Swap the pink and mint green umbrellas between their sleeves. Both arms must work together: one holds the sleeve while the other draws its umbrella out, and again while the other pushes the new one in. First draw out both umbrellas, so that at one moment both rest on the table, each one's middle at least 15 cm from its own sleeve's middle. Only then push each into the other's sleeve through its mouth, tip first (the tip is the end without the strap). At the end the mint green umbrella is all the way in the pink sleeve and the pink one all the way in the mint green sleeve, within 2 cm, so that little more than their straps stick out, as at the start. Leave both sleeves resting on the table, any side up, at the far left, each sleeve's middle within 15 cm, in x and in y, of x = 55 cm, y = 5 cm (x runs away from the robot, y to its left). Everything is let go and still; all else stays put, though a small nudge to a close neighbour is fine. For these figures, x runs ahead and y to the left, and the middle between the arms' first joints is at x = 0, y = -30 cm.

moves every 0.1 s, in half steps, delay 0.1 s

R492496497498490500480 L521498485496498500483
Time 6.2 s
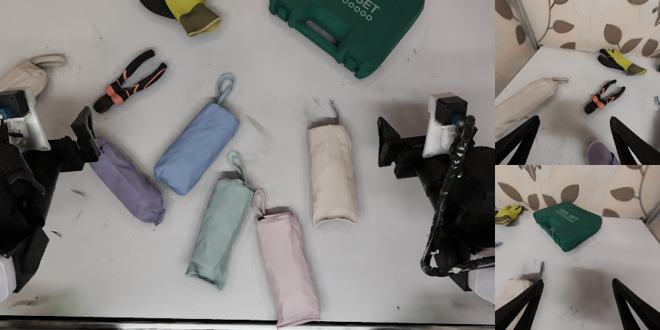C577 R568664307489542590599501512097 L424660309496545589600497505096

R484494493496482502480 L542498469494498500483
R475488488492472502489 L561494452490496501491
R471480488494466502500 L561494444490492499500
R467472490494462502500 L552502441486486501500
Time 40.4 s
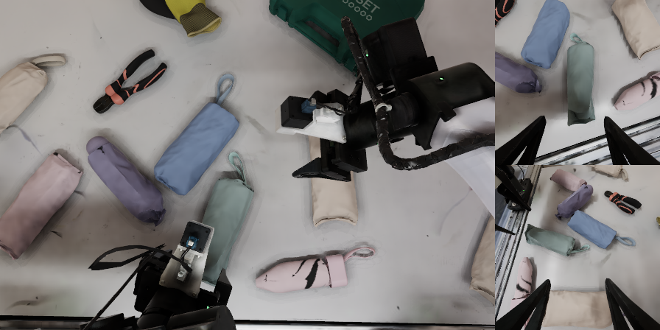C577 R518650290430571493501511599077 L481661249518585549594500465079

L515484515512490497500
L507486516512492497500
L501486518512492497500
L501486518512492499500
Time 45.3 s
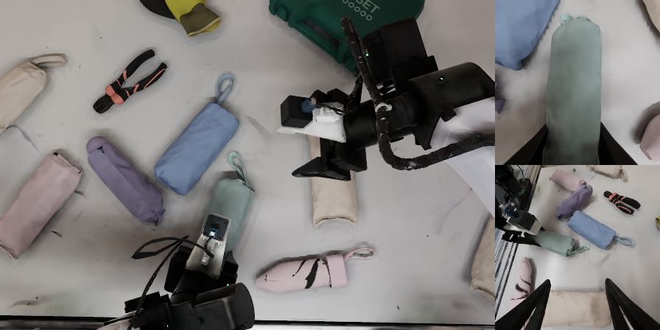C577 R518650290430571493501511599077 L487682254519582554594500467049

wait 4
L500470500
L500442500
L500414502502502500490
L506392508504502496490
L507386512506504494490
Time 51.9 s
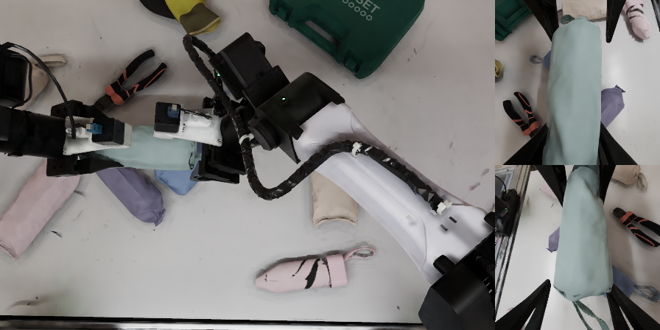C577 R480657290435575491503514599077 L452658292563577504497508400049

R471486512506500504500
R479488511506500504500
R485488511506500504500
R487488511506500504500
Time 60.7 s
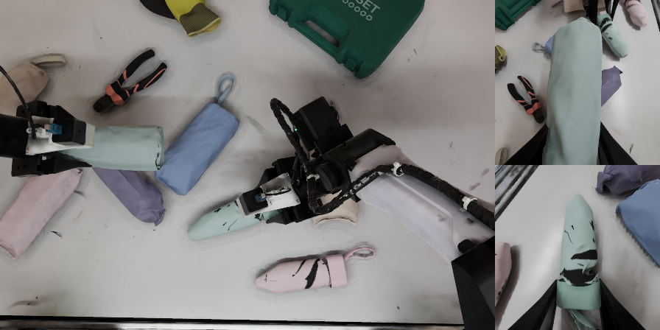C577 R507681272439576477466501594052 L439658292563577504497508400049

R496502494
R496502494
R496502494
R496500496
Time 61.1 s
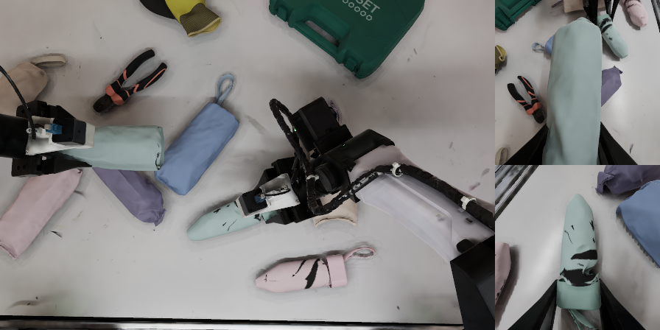C577 R506682272439576477465501594052 L439658292563577504497508400049

hold
hold
hold
R500500500500500500514
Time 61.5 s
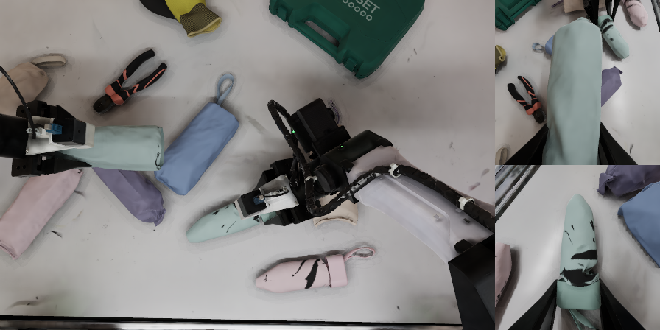C577 R506682271439576476465501594052 L439658292563577504497508400049

hold
hold
R504504502502500496489
R506506504502500496488
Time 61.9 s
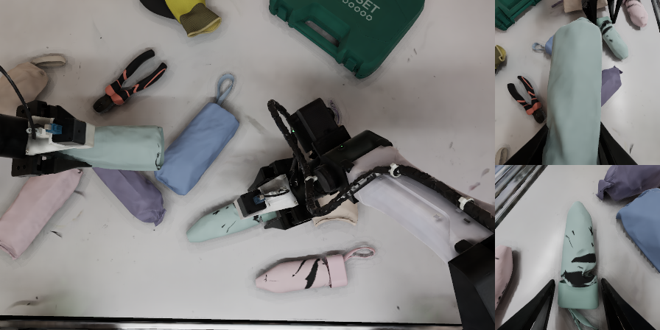C577 R505681271437574476464501593060 L439658292563577504497508400049

R506506504502500496494
R506506504
R506506504
R506506504
R506504504502500496524
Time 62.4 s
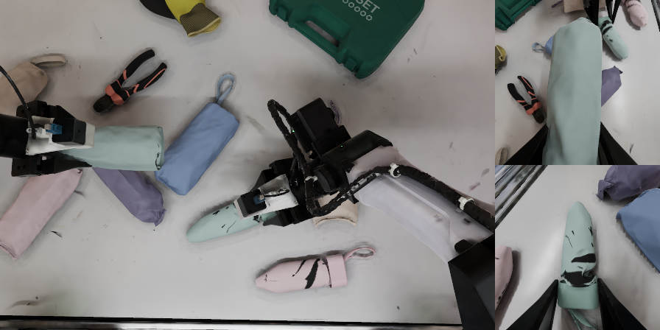C577 R505681271437574476465501593053 L439658293563577504497508400049

R506504502502500496524
R504504502500500496513
hold
hold
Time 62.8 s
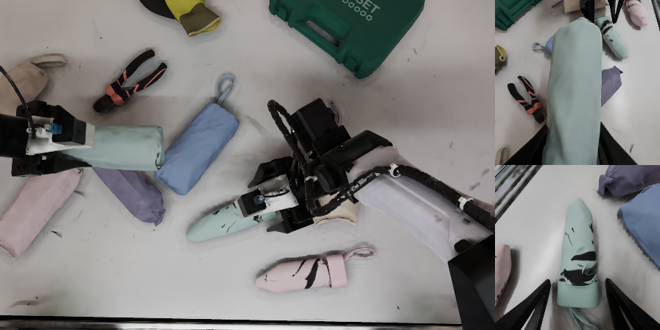C577 R506682271439575476465501593077 L439658293563577504497508400049

R500496502
R498468504
R498442502
R508402494502502502500
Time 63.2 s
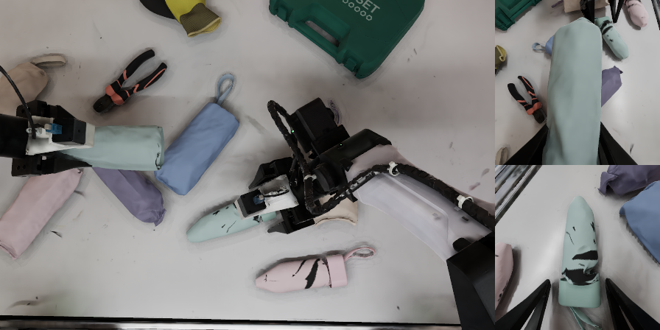C577 R506681271440576475464503593077 L439658293563577504497508400049

R517368485504504504500
R538384466504508504500
R555420448500510504500
R572462433494512500500
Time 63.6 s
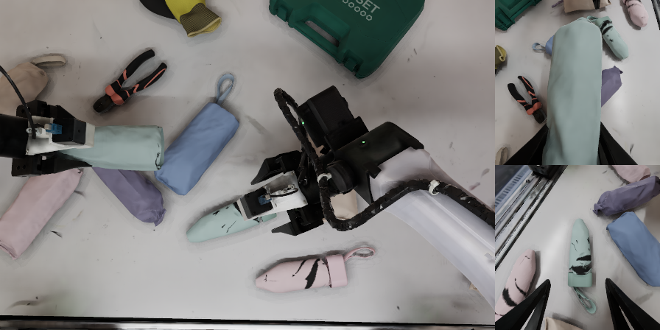C577 R508665270438575479465498594077 L439658293563577504497508400049

R557490444490510499500
R551494447494508500500
R553492449498508504500
R566492436500510504500
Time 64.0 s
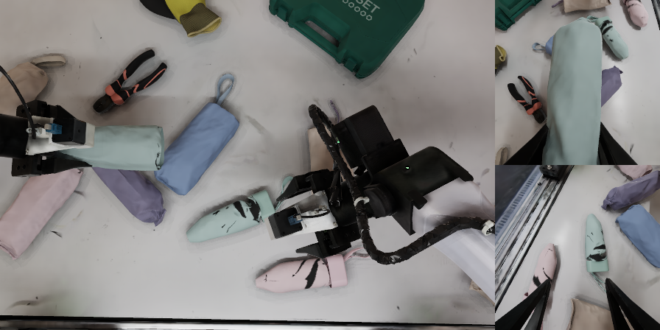C577 R518663262438576480471502596077 L439658293563577504497508400049

R549488453500508506500
R545492451500508506500
R543498453498506506500
R547500447496506506500
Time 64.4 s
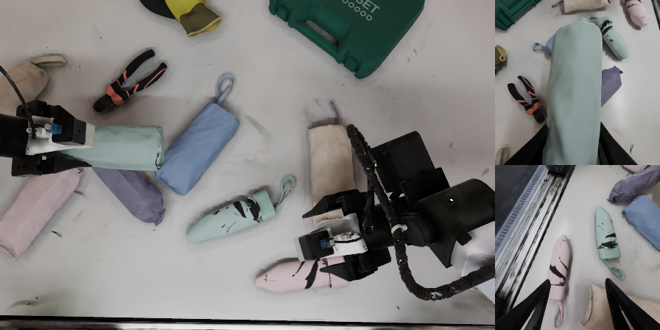C577 R528663254437576484477501597077 L439658293563577504497508400049

R539494451498506506500
R529494458498504506500
R516496467498502506500
R508504473496500506500
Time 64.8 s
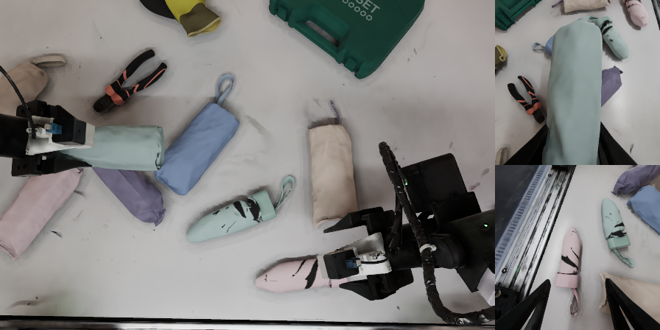C577 R534662249437576487480500598077 L439658293563577504497508400049

R506510476496500506500
R507514478497502508500
R505512482499502508500
R503510486501502508500
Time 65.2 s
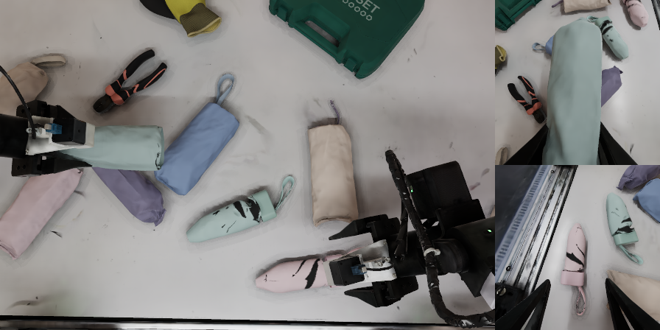C577 R536665246437576485481503598077 L439658293563577504497508400049

R501508488502500508500
R501506490505502510500
R498502492505502510500
R496498496505502510500
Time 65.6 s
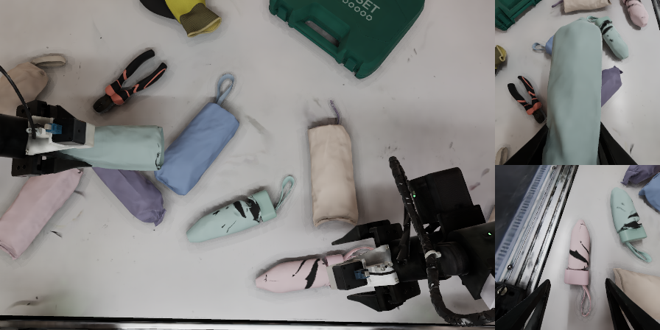C577 R537667245437576485481503598077 L439658293563577504497508400049

R494494498504500508500
R494494498502500508500
R494496496502500508500
R494496496502502508500
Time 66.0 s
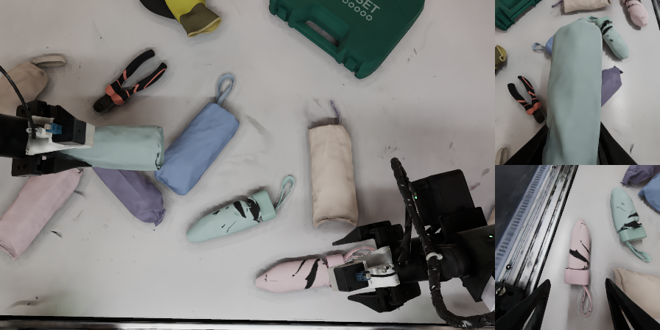C577 R537667245436576486480502598077 L439658293563577504497508400049

R494496496500502506500
R496496498
R498498500
hold
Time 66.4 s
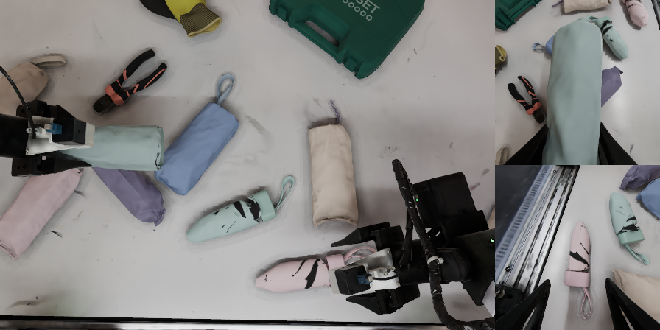C577 R537666245434574487481500598077 L439658293563577504497508400049

hold
hold
hold
R498528500
R498548498
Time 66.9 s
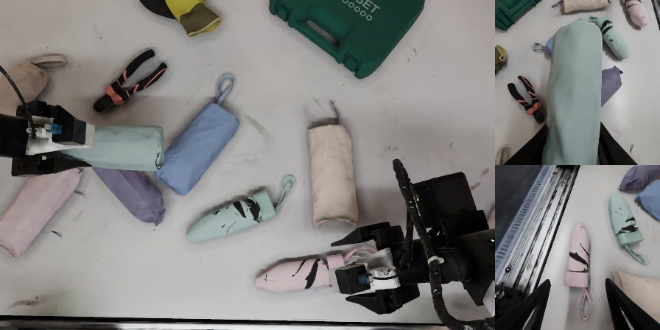C577 R536667245434574487481500598077 L439658293563577504497508400049

R496550498
R496544504
R495536512506500502500
R497536510
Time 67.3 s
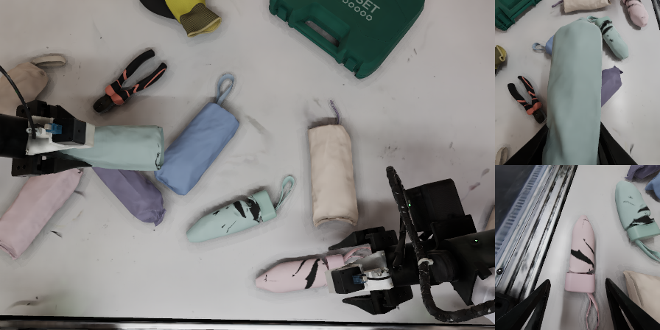C577 R537675244434574486482502598077 L439658293563577504497508400049

R497534508
R497526508
R497522508
R496520506
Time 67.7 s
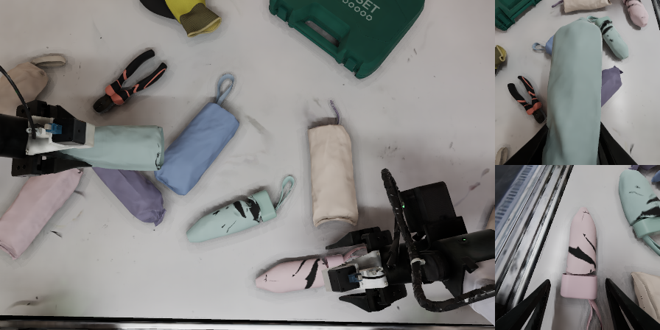C577 R536679244434574487482501598077 L439658293563577504497508400049

R498520504
R498520502
R498516502
R498510502
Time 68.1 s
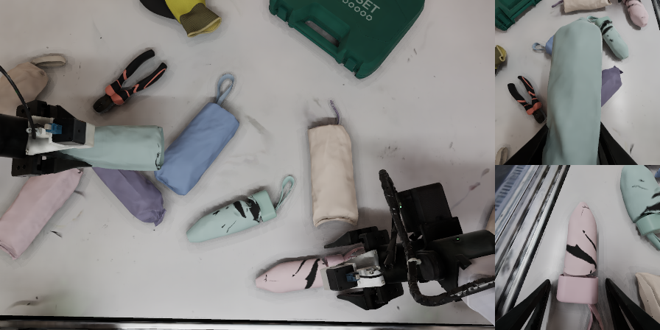C577 R536682244434574487482501598077 L439658293563577504497508400049

R498506502
R498504500
R500504498
R500504498
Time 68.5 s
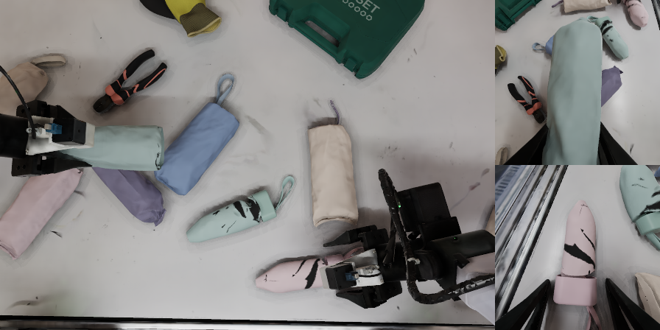C577 R536683245434574488482500598077 L439658293563577504497508400049

hold
hold
hold
hold
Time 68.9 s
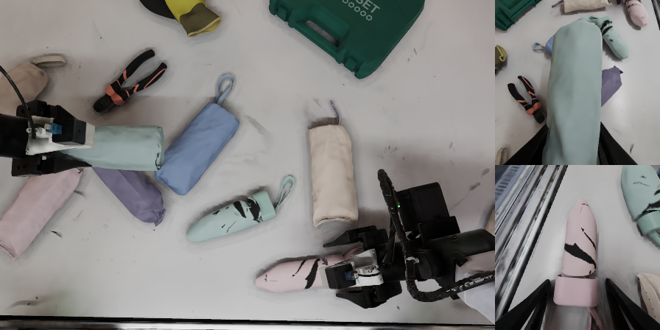C577 R536683245434574487482501598077 L439658293563577504497508400049

R500500498500500500460 L500500500496500500490
R500500500500500500460 L500500500492500501490
R500500500500500500460 L500500498492500501490
R500498500500500500460 L500502496492500501490
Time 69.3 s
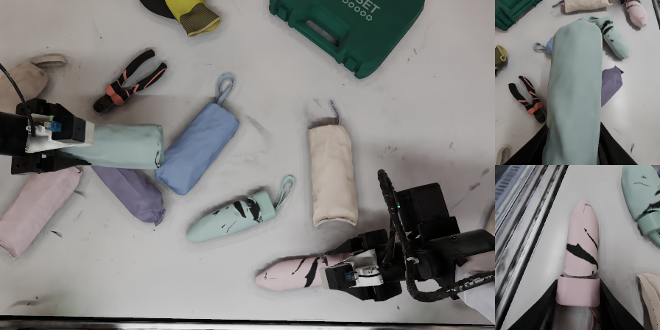C577 R536683244434574487481501598052 L439658293563577504497508400049

R500476500500500500460 L501502490494500500490
R500452500500500500460 L501502492
R500422502 L502502494
R499402508 L502502494
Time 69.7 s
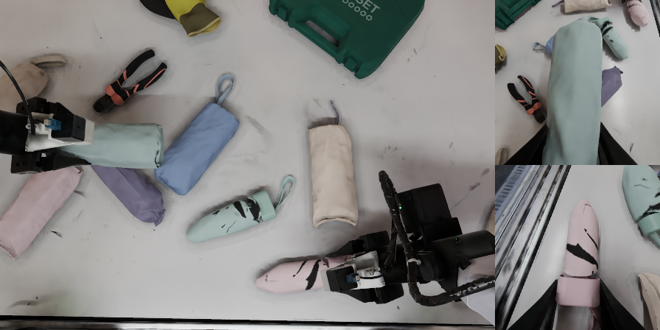C577 R536679244434574487481500598052 L439658293563577503497506400049

R498402504 L502502496
R491412511494502498490
R481420519490502499490
R476426530490504499490
